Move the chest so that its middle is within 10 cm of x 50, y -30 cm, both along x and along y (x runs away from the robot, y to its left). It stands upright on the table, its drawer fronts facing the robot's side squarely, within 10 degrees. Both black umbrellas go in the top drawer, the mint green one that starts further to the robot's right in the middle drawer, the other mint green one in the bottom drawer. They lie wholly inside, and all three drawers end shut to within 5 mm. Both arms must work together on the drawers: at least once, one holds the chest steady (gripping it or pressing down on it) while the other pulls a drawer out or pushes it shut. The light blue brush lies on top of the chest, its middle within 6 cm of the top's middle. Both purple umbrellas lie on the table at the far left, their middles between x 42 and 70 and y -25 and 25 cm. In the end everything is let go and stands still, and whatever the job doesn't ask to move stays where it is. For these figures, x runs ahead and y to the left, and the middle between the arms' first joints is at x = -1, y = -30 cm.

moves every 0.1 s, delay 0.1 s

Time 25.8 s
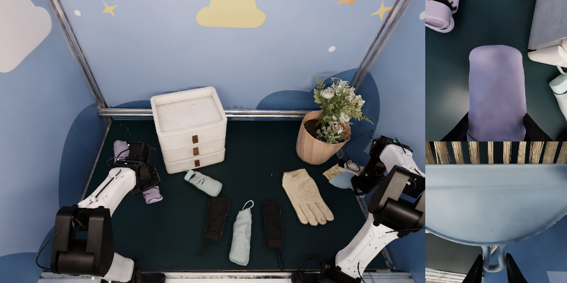C550 R643703356512599491586494550027 L441701363498594535589486543050

L486493550511510502490
L488490556513510503490
L488491557514510505490
L489492556513509506490
L489492556513509507490
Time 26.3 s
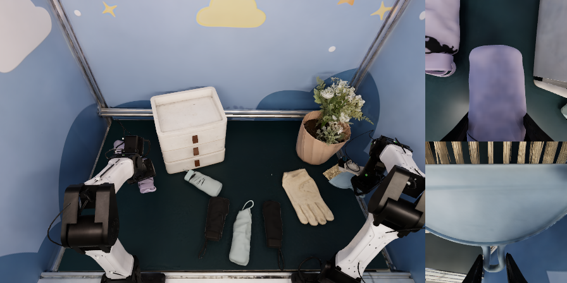C550 R643703356512599491586494550027 L433705379494591541593491534050

L487491557513508508490
L486490558513508509490
L485494557513508509490
L485497556513508508490
L489508544511506506490
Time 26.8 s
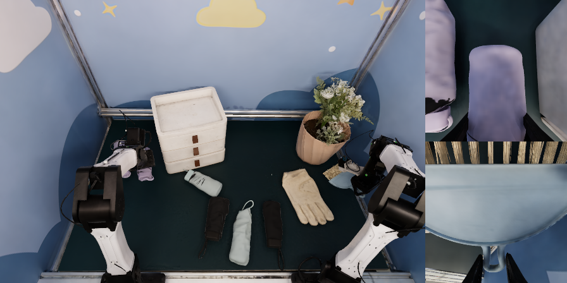C550 R643703356512599491586494550027 L429708394488587548596499527050

L493517533510505504490
L498518524509504501490
L500517519508503500490
L501508515507503499490
L501503511505502499490
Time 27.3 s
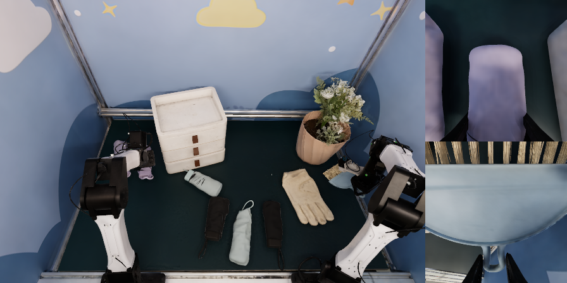C550 R643703356512599491586494550027 L426717401484583553597503524050

L502502507503502498521
L502502506502502498521
L502502505502502498519
L503503504501503498500
L503504502500502497500
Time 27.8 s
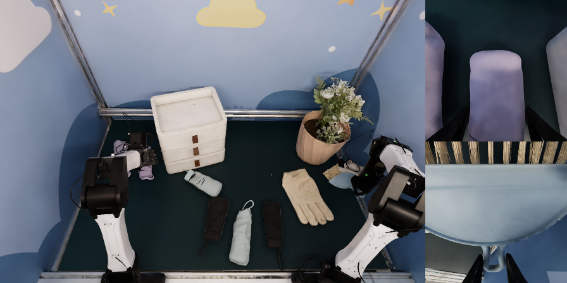C550 R643703356512599491586494550027 L425716403484581556597503524069

L503505500500502497500
L502503500
L502501500
L502501499
L501481496
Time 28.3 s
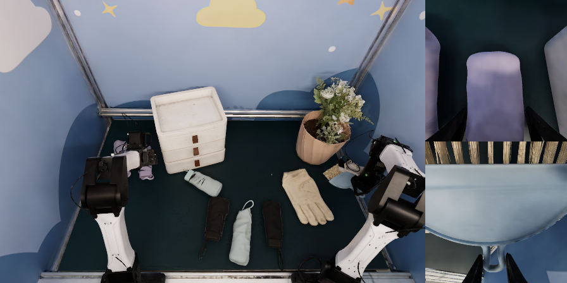C550 R643703356512599491586494550027 L426717404486581557597501523069

L500461493
L499441492
L498420495503500501500
L498410499508500502494
L499414495508500502494
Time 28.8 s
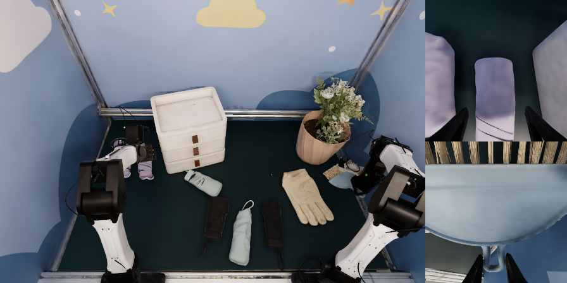C550 R643703356512599491586494550027 L426704403487581557598500522069

L500421492508500503491
L500424492508499503494
L500422492509499503491
L499418493511499504493
L501417494512499504490
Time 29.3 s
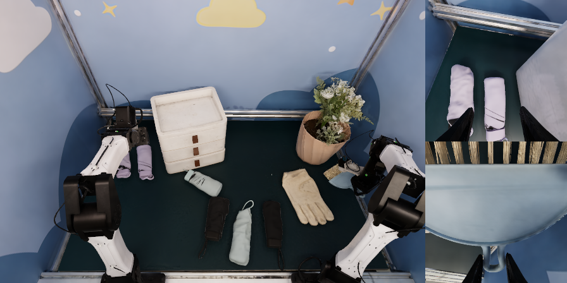C550 R643703356512599491586494550027 L426676404486573567598499521055

L502418494512499505493
L511426497511498504495
L520435499510497504500
L531452502508496503500
L533466503506494502500
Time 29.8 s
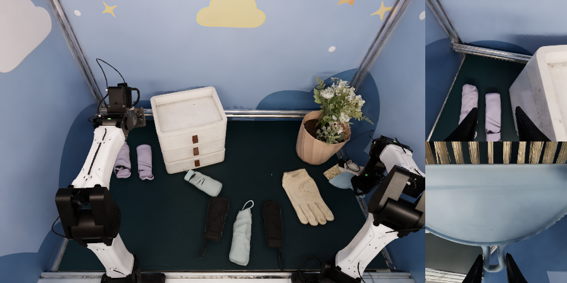C550 R643703356512599491586494550027 L430650406484562577598500521046

L520481501503493501500
L515494502501492501500
L512500502501493501500
L513499503502493501500
L515495503503494501500
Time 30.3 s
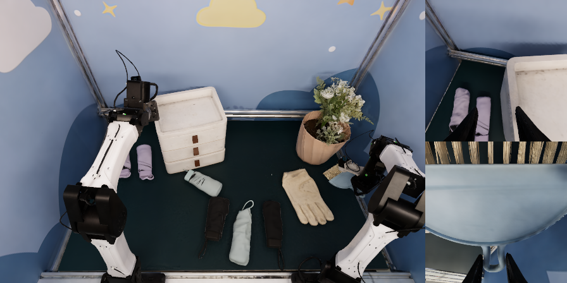C550 R643703356512599491586494550027 L440646408481559578597501524046

L512492504504495501500
L508490504504495501500
L506488504505495500500
L506487504505495500500
L507487504505496500500
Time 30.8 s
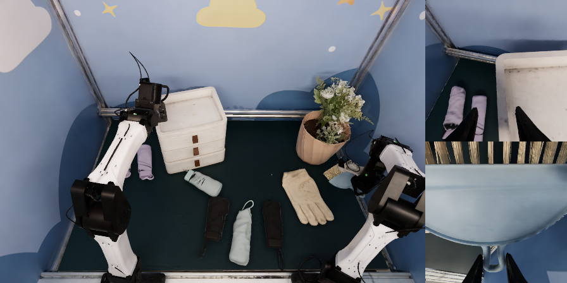C550 R643703356512599491586494550027 L445649410478559578597502526046

L507488504505496500500
L505488503505496500500
L503487502505496500500
L501486502505497500500
L500486502505497500500
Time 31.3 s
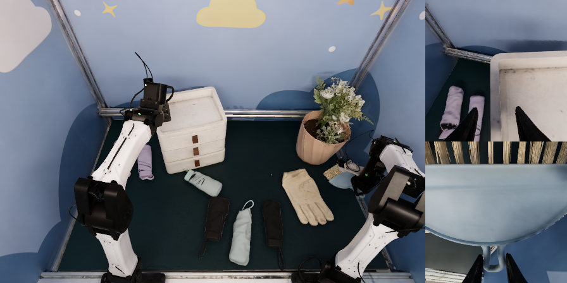C550 R643703356512599491586494550027 L448649410477559578596502527046

L500486502504497500500
L500487501504497500500
L500489501504498500500
L500494499
L500496499
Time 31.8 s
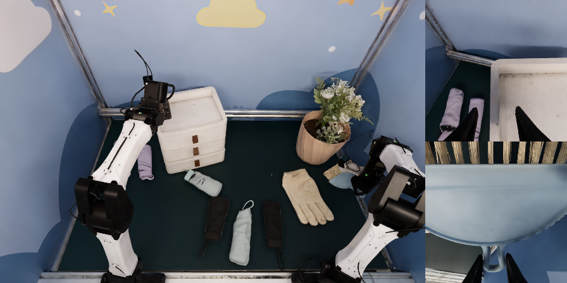C550 R643703356512599491586494550027 L448646411475556579596501529046

L500498498
L500498498
L500498498
L500499498
L500499498
L500499498
L500499498
L500498498
L500498498
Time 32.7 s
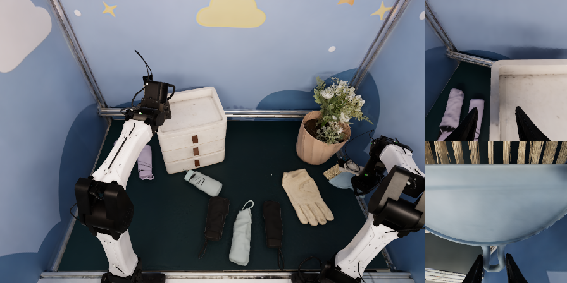C550 R643703356512599491586494550027 L448646411475555579596501530046

L500498499
hold
hold
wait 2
L498510506
L496518511
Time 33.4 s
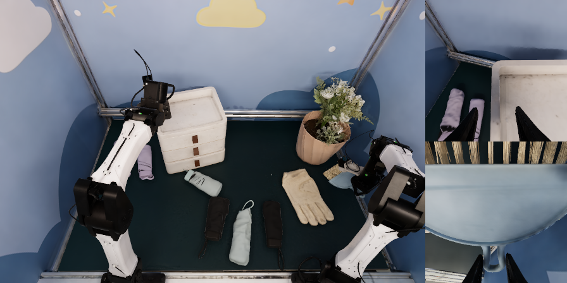C550 R643703356512599491586494550027 L448646411475555580596501530046

L496520511
L497522511
L496523512
L496524511
L496523511
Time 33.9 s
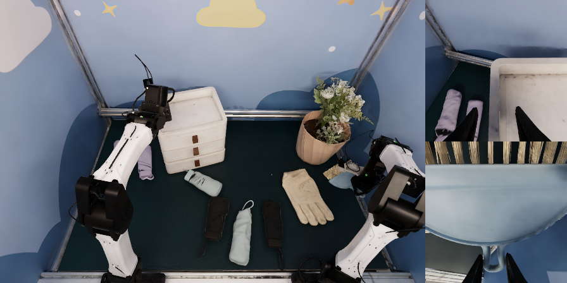C550 R643703356512599491586494550027 L447650413475554580596500530046

L497522511
L497522511
L497524510497501501500
L497526510496501501500
L497523508496501501500
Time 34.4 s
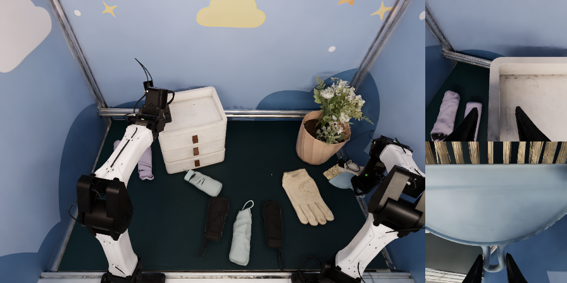C550 R643703356512599491586494550027 L447653414475553581596499529046

L498520507497501501500
L498518506497501501500
L498517506497501501500
L498515506497501500460
L497515506497500500460
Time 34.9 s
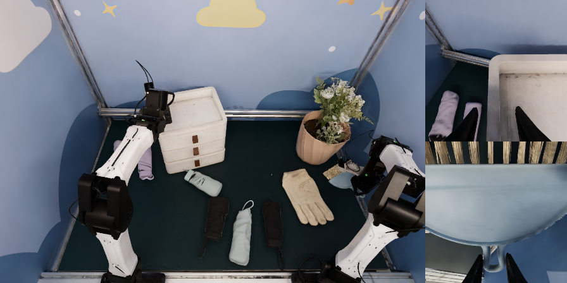C550 R643703356512599491586494550027 L447655415476553581596500529035

L498515505497500501476
L501514504497501500486
L501514504497501500486
L501513504497500500486
L500514503497500500490
L500513503497500500490
L500512503497500500490
L501510503497500500490
L501510503497500500490
L500510503497500500490
L501510503497500500490
L501510502497500500490
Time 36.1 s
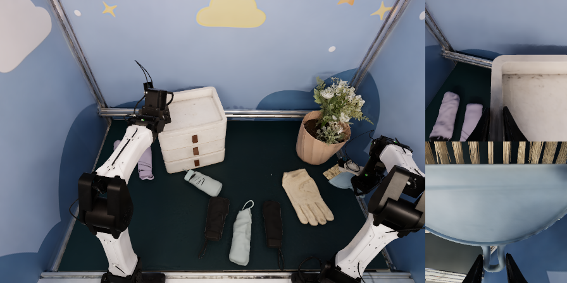C550 R643703356512599491586494550027 L446655415475553581596500529015

L501510502497500500490
L501510502497500500490
L501510502497500500490
L501510500497500500490
L501510499497500500490
L501510499497500500490
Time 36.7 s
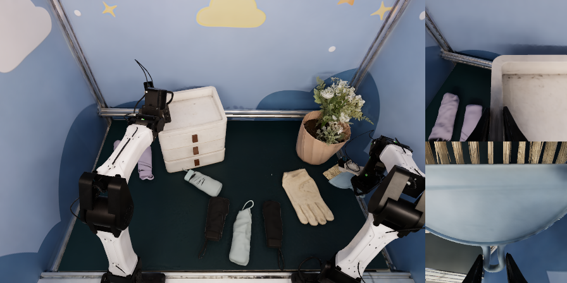C550 R643703356512599491586494550027 L446655416476553581596500528015

L501510499497500500490
L501510499497500500490
L501510499497500500490
R492493493501503500490 L501503499497500500490
R484487486501506500490 L501496499497500500490
R478480480502509500490 L504496499497500500490
R475470479504510499490 L508497498
R474466480504511499490 L511498498498501500490
R473468478503511501490 L513498498
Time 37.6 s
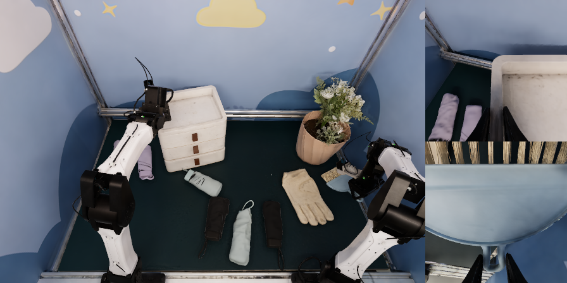C550 R638700350511599490589494545027 L446654417476554580596500529015

R470472479503511502490 L518498499499503500490
R468474479503511503490 L522498499499504500490
R465473483505509503490 L525498500499505500490
R465473487506508503490 L527497501499505500490
R463473492507506504490 L530496501499506500490
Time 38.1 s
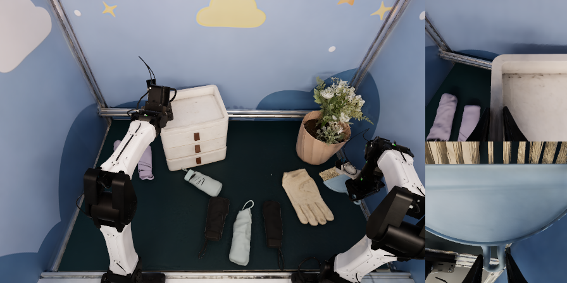C550 R627690344510599493593493535027 L448655419475555580596501529015

R463474495507505504490 L534496500499507500490
R462476499508503505490 L537496500500508499490
R462476502509502505490 L539496500500509499490
R463476506510501505490 L542497500499510499490
R464475509511500505490 L546497501499511499490
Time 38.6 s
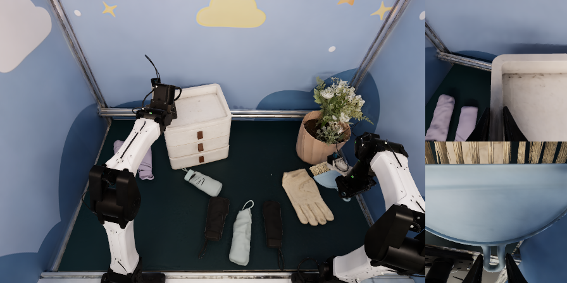C550 R614683343507600500594493534027 L451655421474554580596502529015

R465474513513499505490 L548496501499512498490
R466472517514499505490 L549497499499513498490
R466471520515498505490 L550497499499514498490
R467471522516498505490 L551497498499514497490
R467471522515498505490 L553497498499515497490
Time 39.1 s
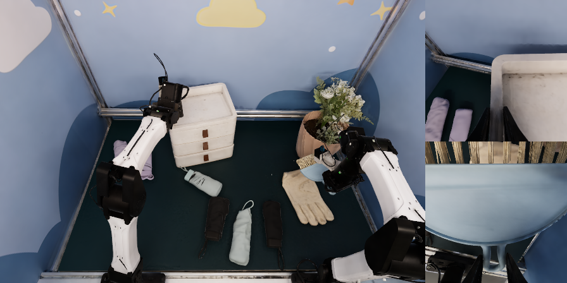C550 R601677347503600509592494539027 L457655423475554581596503527015

R467470523516498505490 L554497498498515497490
R467469526517498505490 L555497498498516497490
R467470527517498506490 L556497498498516497490
R467469528517499507490 L556497497498516497490
R467469529517499507490 L556497496498516497490
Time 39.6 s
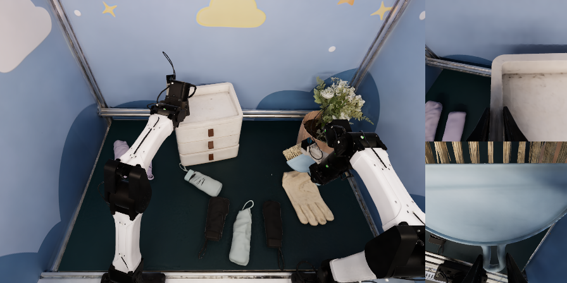C550 R588671353499598519589492544027 L463655426478554581597504524015

R467470530516500507490 L556497496498517496490
R467472531515500508490 L557497495498517496490
R467473531514500508490 L557497495498517496490
R466473531513500508490 L558497495498517496490
R466471532513501509490 L557497494498517497490
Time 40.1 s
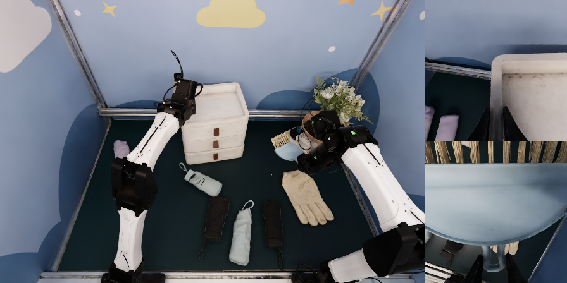C550 R575664362493595531588492546027 L470655429482554582598504519015

R465471532513501509490 L558497494498517497490
R466471532513502510490 L558497493498517497490
R466471531513502510490 L557498493498517497490
R466470531513502510490 L552498490498516497490
R465469531513502510490 L546498488497515497490
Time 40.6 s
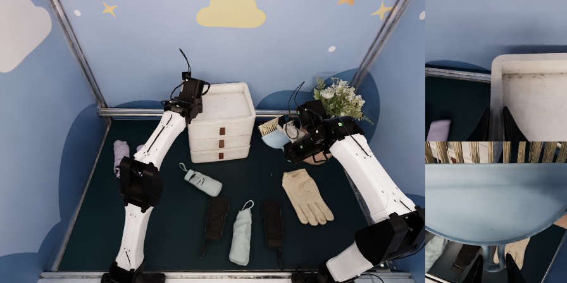C550 R565659369487592537588493546027 L476655431485553583599504515015

R464468532513502511490 L540504486497514497490
R466469531512502510490 L538508486497514497490
R474473526511502509490 L537510486497514497490
R477475523510502509490 L537509486497514497490
R480476520510502508490 L537508486496514498490
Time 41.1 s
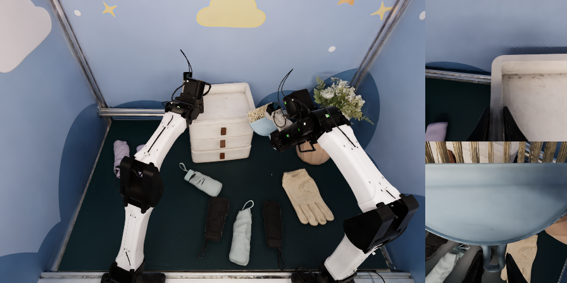C550 R553654378481588544589496545027 L477655432486551585599503514015

R479475520510502508490 L537508486495514498490
R480476519510501507490 L537508486494514498490
R483477518509501507490 L537507486494514498490
R486478517509501506490 L537507486494514498490
R487479516509501506490 L537507486495514498490
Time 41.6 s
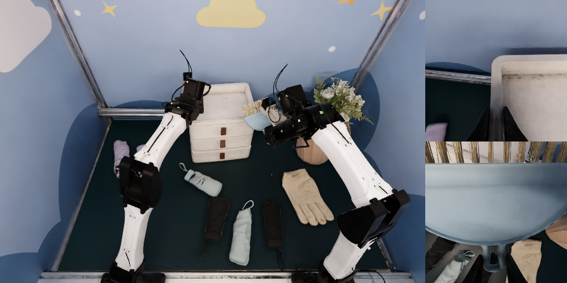C550 R549651381479586546590498544027 L477655432486551585599503514015

R486479515509501506490 L536507486495513498490
R486479515509501506490 L535507486495513498490
R487479515509501506490 L530506487494512498490
R490480514509501505490 L522506489494510499490
R492481512508501505490 L513506491495507499490
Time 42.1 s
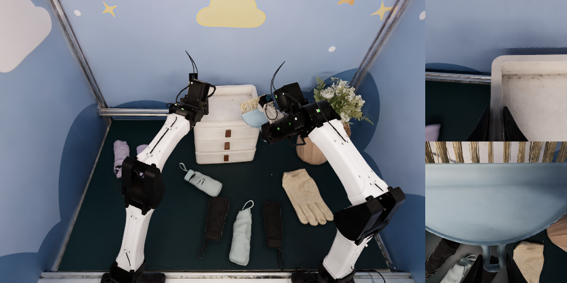C550 R546650383478585547590499544027 L485655430493551586600501508015

R493481512508501505490 L507506493495505499490
R493481512508501505490 L503505494496504500490
R494482511508501504490 L502505494496504500490
R494484509507501504490 L502505494496504500490
R496490506505500503490 L502505494496504500490
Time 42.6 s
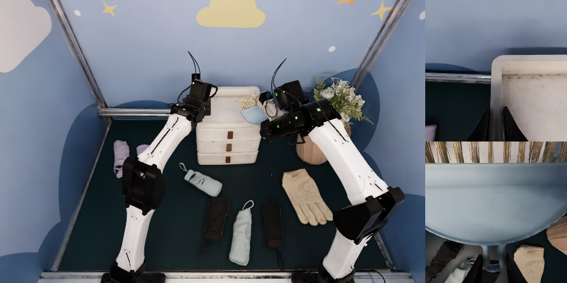C550 R545648384476583551590500543027 L486655430494552586600501506015

R498494504503500502490 L502505494496504500490
R500496501 L502505494496503500490
R501498500 L502505494496503500490
L501505495496503500490
R501499498 L500505495496502500490
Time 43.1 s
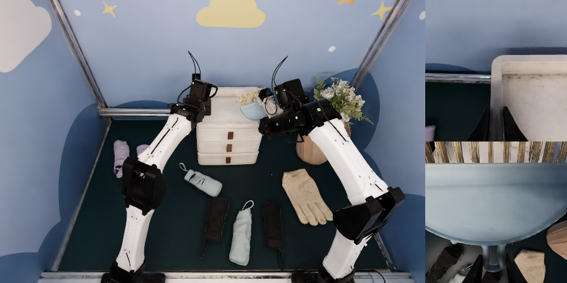C550 R544646386474580554590500543027 L487655430496552585600500504015

R501499498 L498505496497500501490
L496505496497499501490
R501499498 L494505497497498501490
L494505497497498501490
L494505497497498501490
L494505497497498501490
L495505497497498501490
R498501512503493501490 L495505497497498501490
R494503525506485503490 L494505497497498501490
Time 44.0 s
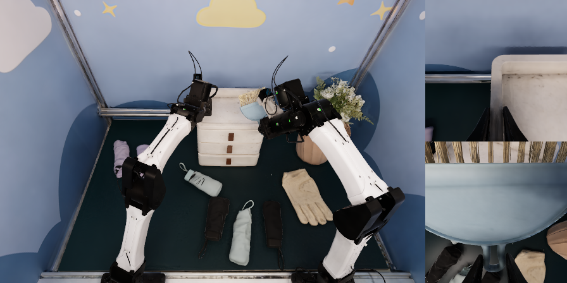C550 R544646386474580554590500544027 L488655429499553585600500501015

R490505536509479504490 L495505497497498501490
R489509545510476504490 L495505497497498501490
R484513547510474503490 L494505497497498501490
R481511546511472504490 L494505497497498501490
R481513536509476502490 L495505497497498501490
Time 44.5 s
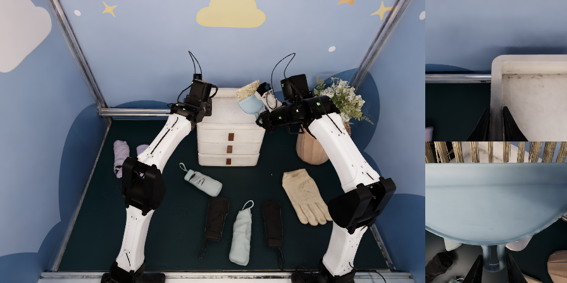C550 R542648400456573552577501564027 L488655429499553585600500501015

R483515529506479501490 L494505497497498501490
R485522518502486498490 L495505497497498501490
R487528513498491496490 L495505497497498501490
R492526505497494496508 L494505497497498501490
R495520504497496497500 L494505497497498501490
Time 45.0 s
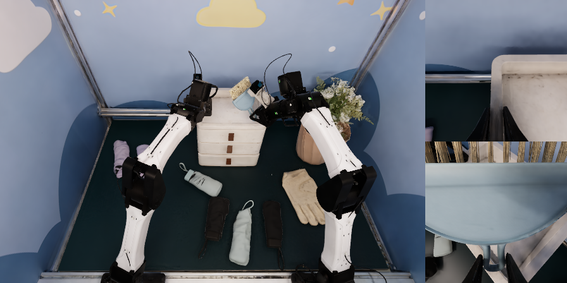C550 R538651408449570549567497574027 L488655429499553585600500501015

R496515501497497498500 L495505497497498501490
R496514501497497499500 L495505497497498501490
R496514501497497499500 L495505497497498501490
R495516501497497498500 L494505497497498501490
R495517502496498497500 L494505497497498501490
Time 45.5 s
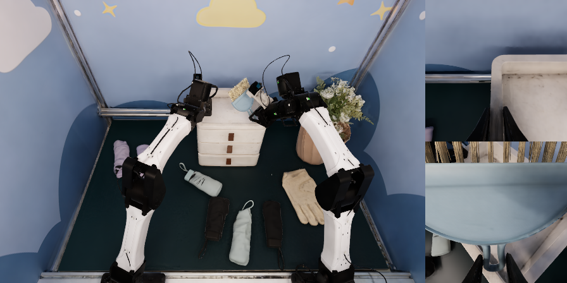C550 R538654408449571548566497575027 L488655429499553585600500501015

R494515502496499497509 L494505497497498501490
R495513501496499497500 L494505497497498501490
R495514499496499497500 L495505497497498501490
R497516499496500496500 L495505497498498501490
R498517499496500496500 L494505497497498501490
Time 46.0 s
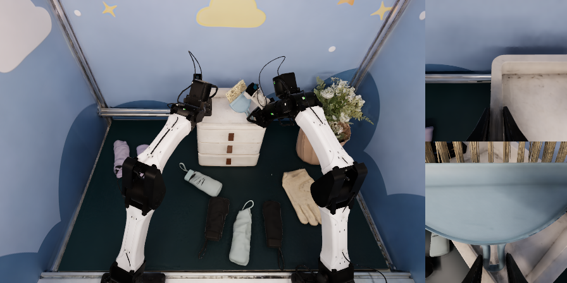C550 R536656410449572546565497576027 L488655429499553585600500501015

R498518499496500496500 L494505498498498501490
R499514500497500496500 L493505498498497501490
R500512500497500497500 L493505498498497501490
R500511500497500497500 L493505498498497501490
R500512499497501497500 L493505498498497501490
